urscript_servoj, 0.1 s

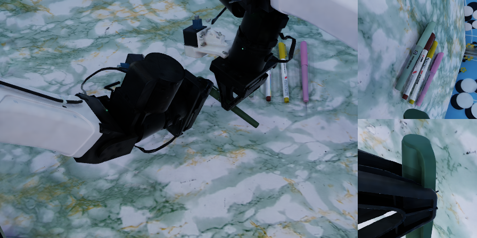R joints 36 121 102 -78 -17 -19, 283 -40 94, -24 18 -95, 76 -57 -30, 10. L joints -48 93 36 29 -10 -95, 306 4 93, 70 -53 -49, 39 -30 87, 18. Camera -109 9 707, 49 5 -87, 10 -100 0
servoj([0.6304, 2.1070, 1.7867, -1.3555, -0.2896, -0.3317]) # right
rq_move(229) # right
servoj([-0.8300, 1.6258, 0.6239, 0.5118, -0.1773, -1.6587]) # left
rq_move(209) # left

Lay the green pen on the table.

servoj([0.6271, 2.1133, 1.7977, -1.3641, -0.2933, -0.3312]) # right
rq_move(255) # right
servoj([-0.8374, 1.6252, 0.6205, 0.5209, -0.1858, -1.6560]) # left
rq_move(170) # left
